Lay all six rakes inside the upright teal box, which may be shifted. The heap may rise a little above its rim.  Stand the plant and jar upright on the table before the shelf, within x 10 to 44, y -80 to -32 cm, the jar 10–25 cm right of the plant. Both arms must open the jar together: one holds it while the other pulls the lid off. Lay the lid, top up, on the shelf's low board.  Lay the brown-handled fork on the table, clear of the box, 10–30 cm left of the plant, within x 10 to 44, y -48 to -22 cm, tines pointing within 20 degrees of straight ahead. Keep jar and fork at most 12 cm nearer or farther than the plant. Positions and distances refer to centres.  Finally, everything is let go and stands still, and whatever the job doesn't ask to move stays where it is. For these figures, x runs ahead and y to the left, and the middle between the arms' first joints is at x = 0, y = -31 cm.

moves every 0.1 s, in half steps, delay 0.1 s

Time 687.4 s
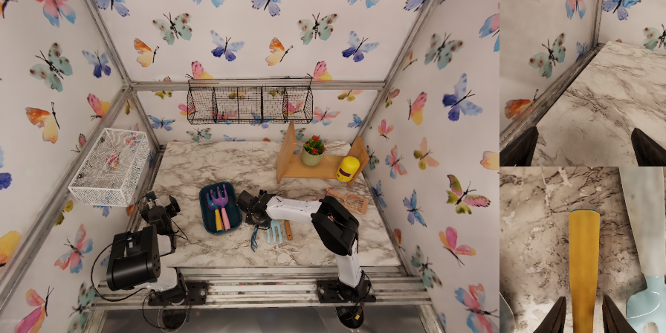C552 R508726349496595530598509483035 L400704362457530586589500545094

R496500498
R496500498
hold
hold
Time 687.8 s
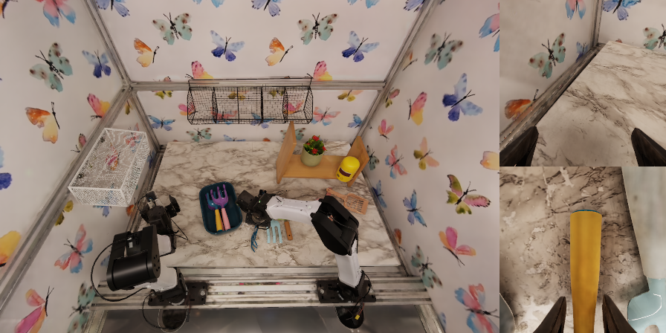C552 R508726349496596529598509484035 L400704362457530586589500545094

R498500499499500502465
R498500499500500500465
R500500500502500501482
R500500500500502500482
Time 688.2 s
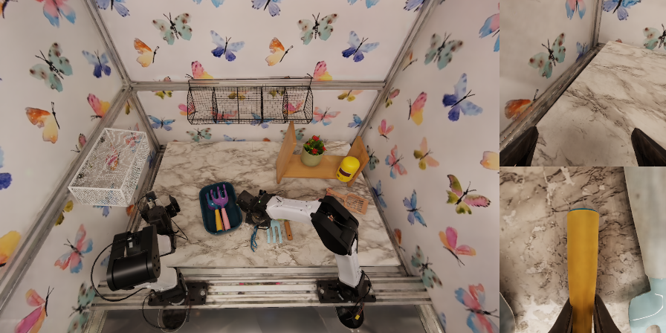C552 R508726349495596529598510484019 L400704362457530586589500545094

R500500500500502500482
R503474499
R503450499
R504406500
R501366503
R492336507507498508490
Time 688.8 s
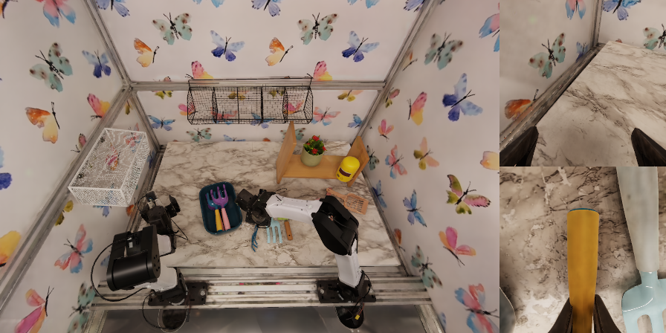C552 R508721349498596527598507484019 L400704362457530586589500545094

R487324507507496513490
R469362511508488518490
R451406514507482520490
R449444513506480519490
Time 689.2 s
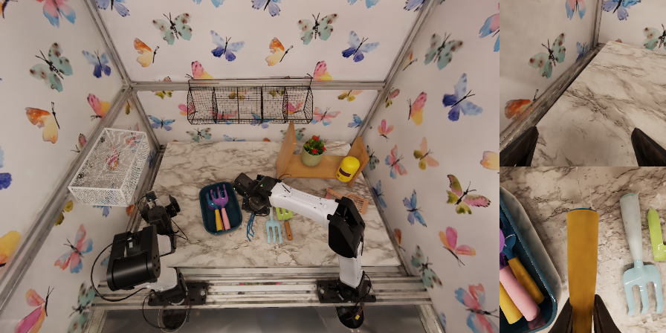C552 R502700353488594532598517488019 L400704362457530586589500545094

R433464518508478523490
R417478527508476527490
R416486529508476527490
R407484533510476533490
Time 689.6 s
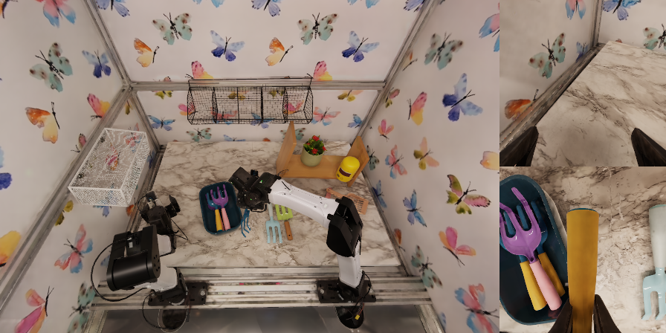C552 R494698355478592531597525496019 L400704362457530586589500545094

R400476537511474538490
R402470538511476538490
R396468541510476540490
R395468543510476540490
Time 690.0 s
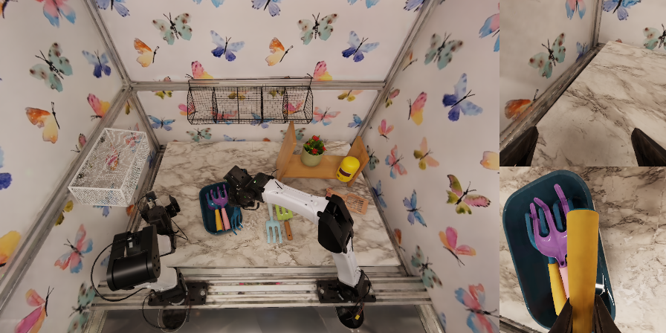C552 R480699358461588528592538508019 L400704362457530586589500545094

R402468542508478539490
R404480539508478539490
R402490538508478541490
R414490533508480536490
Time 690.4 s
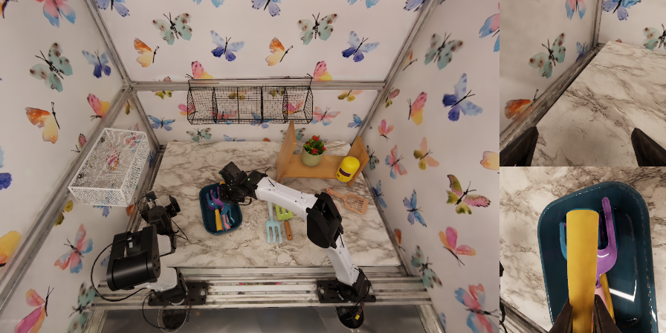C552 R470701363449582525586549515019 L400704362457530586589500545094

R431506526507484529490
R451512519507488524490
R461514517509492521490
R470506513508494518490
